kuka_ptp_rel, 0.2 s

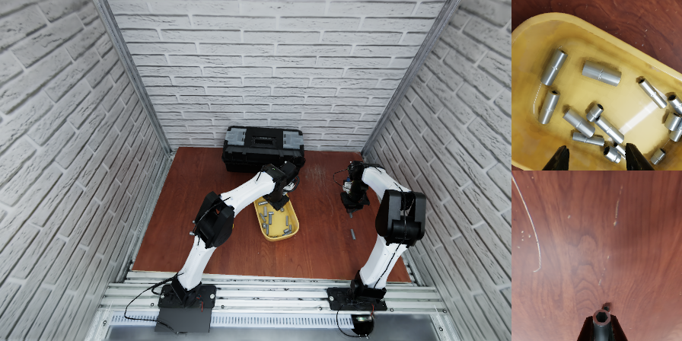R joints -6 112 84 -69 5 -5, 332 -359 69, -14 -9 -99, -2 -100 9, 11. L joints -45 126 114 -67 -3 3, 340 -20 107, 16 -9 -98, -73 -68 -6, 46. Camera -113 66 891, 63 0 -78, 1 -100 1

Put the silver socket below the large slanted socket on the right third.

R: PTP_REL {A1 0.01, A2 1.15, A3 -2.44, A4 3.54, A5 -0.09, A6 0.02}
R: GRIP(4.3)
L: PTP_REL {A1 0.00, A2 -0.05, A3 -0.08, A4 0.04, A5 -0.01, A6 -0.19}
L: GRIP(46.2)
